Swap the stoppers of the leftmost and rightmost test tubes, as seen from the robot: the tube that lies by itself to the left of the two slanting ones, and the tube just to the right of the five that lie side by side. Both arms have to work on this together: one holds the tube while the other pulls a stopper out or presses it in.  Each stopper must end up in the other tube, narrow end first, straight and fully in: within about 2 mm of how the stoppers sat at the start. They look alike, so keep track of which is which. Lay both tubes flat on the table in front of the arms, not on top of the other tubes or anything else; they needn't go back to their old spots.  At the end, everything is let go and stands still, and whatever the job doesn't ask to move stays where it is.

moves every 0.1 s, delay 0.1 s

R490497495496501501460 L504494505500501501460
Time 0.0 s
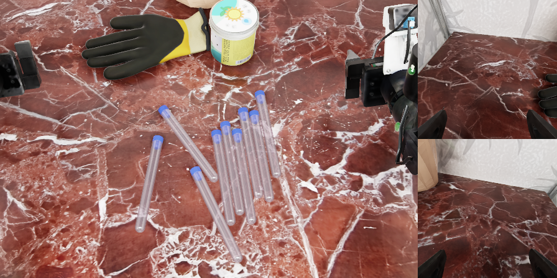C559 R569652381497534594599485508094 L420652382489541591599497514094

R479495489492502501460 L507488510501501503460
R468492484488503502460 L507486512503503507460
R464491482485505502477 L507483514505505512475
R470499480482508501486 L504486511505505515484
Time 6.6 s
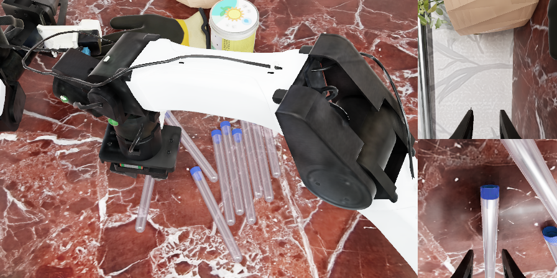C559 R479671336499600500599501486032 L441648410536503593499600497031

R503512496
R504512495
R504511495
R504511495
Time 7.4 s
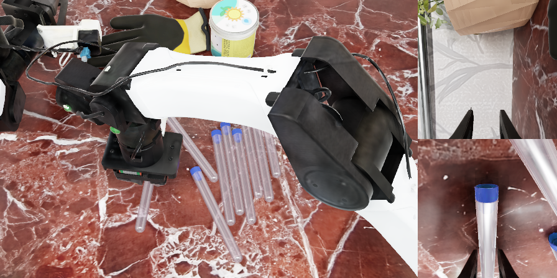C559 R480675335500600499599500487022 L441648410536503593499600497031

R499498501
hold
R499498500500500501478
R499498501500500501478
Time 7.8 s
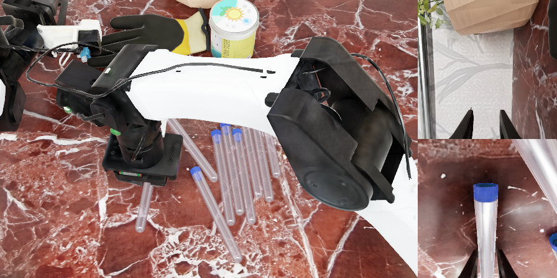C559 R480675335500600499599500487018 L441648410536503593499600497031

R501498500500500500486
R501498500500500500486
R501498500500500500486
R500498500
R500498500
R500493500
R501489500
R500479500
R500469500
R508458502501496501490 L510500496500503500506
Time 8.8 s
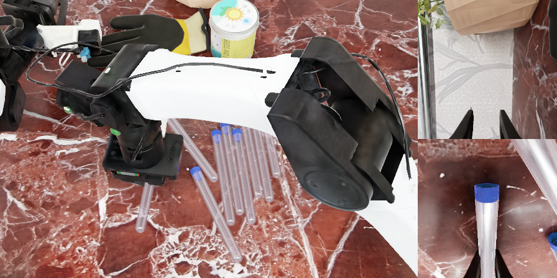C559 R480674335501600499599499487014 L441648410536503593499600498030

R516451504501493502490 L520500492500505500506
R517458504501493501490 L520499492500505500500
R526463506501489501490 L530497489500509500500
R535473508500485500490 L540494485501512500500
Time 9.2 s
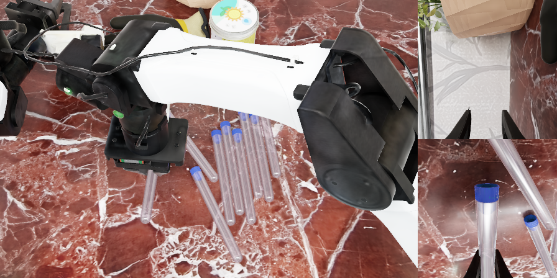C559 R482665335500600499600500491014 L443650408537504593499600496036

R538478507500483499490 L542493484502513500500
R536476509501481501490 L546489482503514500500
R534476510501480502490 L547486482504514500500
R535477509501479502490 L548485481504514499500
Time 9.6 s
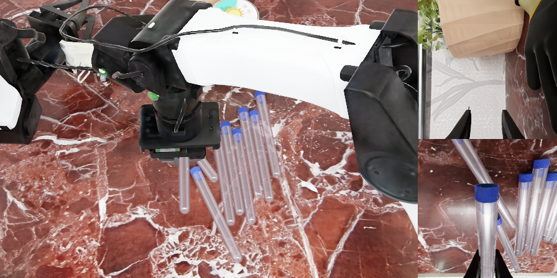C559 R495660336502600498600498506014 L454652403547506588498600494036

R535479511502479503490 L549484479504515499500
R536481511502478503490 L549482479504515499500
R535482511502478503490 L547482479504515499500
R534483512503478504490 L547481479504515499500
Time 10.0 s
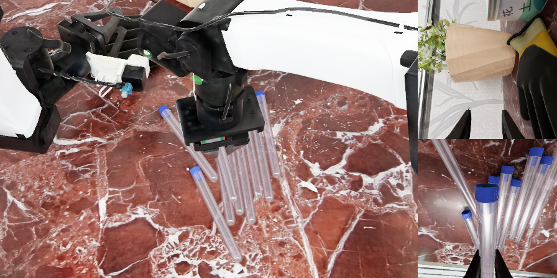C559 R508656338503600497597498524014 L468653397559507581498600494036

R534484512503478504490 L548481478504515499500
R534485511503478503490 L547482477504515499500
R534485512503477503490 L547483477504515499500
R534486512502477503490 L547484476504515499500
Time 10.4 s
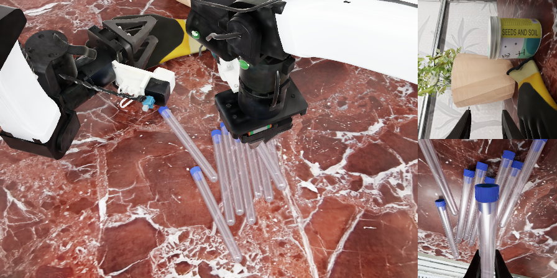C559 R520653341502600498591499541014 L481652391569506572497600495036

R535487512502477503490 L546484477504514499500
R534488512502478503490 L546484476504515498500
R533489510502478502490 L546484477504515498500
R531489509502478502490 L545483478503514498500
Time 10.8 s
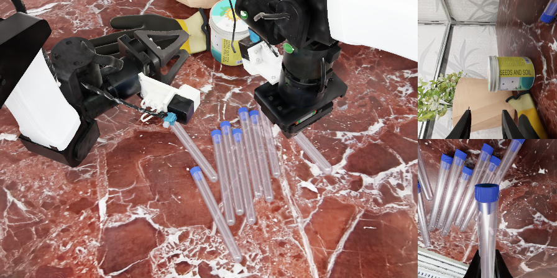C559 R532651344502600498582500557014 L494652383578506562497600495036

R526490509502481502490 L546484478503514498500
R521490508501483502490 L547487476502515499500
R516491507501486502490 L545489476502515499500
R510493503501489502490 L532492483501511500500
